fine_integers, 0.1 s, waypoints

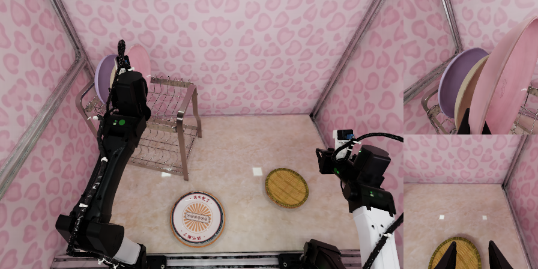R 298 -354 287, 90 2 -44, 1 -100 -1, 35. L 444 324 477, 86 50 -12, 48 -86 -17, 8. Camera -116 64 895, 64 0 -77, -1 -100 -1
29837,-35397,28746,-26581,-95,-16473,3526,44439,32369,47720,-20315,-3622,-17106,840

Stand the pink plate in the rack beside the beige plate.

29827,-35434,28696,-26610,-24,-16517,3660,44519,32390,47473,-20349,-3660,-16997,0
